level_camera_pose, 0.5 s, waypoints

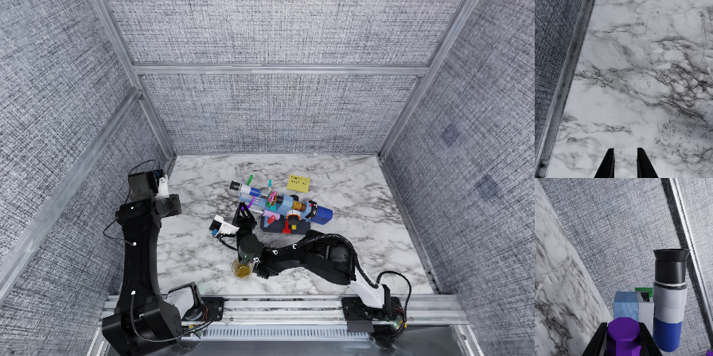R -96 700 430, -17 -10 98, 40 -92 -2, 24. L -332 649 410, -12 80 59, 98 0 20, 19. Camera 878, 0 78 63, 100 0 0
R476675357483490598540408498024 L417662352488580559598500520019

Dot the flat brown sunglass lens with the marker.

R476675357483490598540408498008
